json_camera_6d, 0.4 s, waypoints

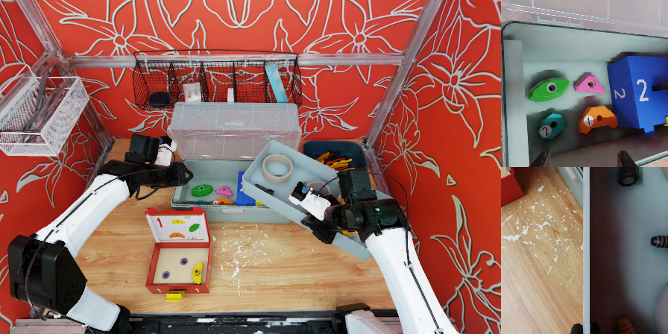R 147 141 725, -49 21 84, 53 -70 48, 2. L -209 30 857, 41 7 91, 91 -14 -39, 47. Camera 877, -1 -64 -76
{"right": {"position": [0.147, 0.141, 0.725], "rotation": [-0.693, -0.683, -0.229, 0.528, -0.698, 0.484], "gripper": 0.002}, "left": {"position": [-0.209, 0.030, 0.857], "rotation": [-0.104, -0.987, 0.120, 0.908, -0.143, -0.393], "gripper": 0.047}}

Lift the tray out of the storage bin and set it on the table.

{"right": {"position": [0.200, 0.156, 0.734], "rotation": [-0.490, -0.872, -0.020, 0.817, -0.467, 0.338], "gripper": 0.000}, "left": {"position": [-0.191, 0.049, 0.846], "rotation": [0.150, -0.976, 0.159, 0.982, 0.128, -0.139], "gripper": 0.050}}
